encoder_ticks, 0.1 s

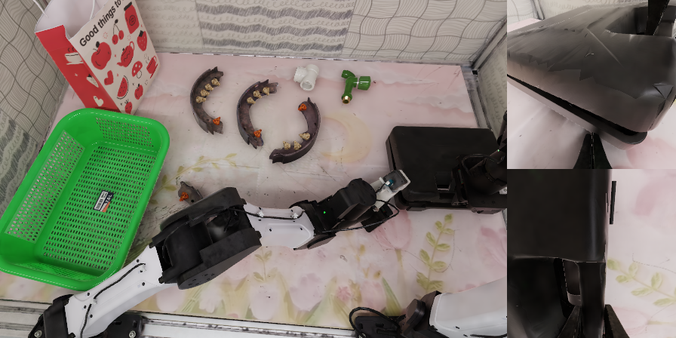R joints -28 93 61 -55 -2 64, 259 -431 72, 5 0 -100, -100 4 -5, 20. L joints -66 153 102 29 -4 0, 285 -315 12, 43 -83 -36, -89 -46 -1, 0. Camera -3 -23 711, 45 2 -89, 1 -100 -2
1730,3104,2741,1426,2024,2781,20,1301,3785,3205,2382,2004,2052,0

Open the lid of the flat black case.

1779,3190,2910,1163,2014,2819,0,1298,3795,3218,2382,2026,2053,0
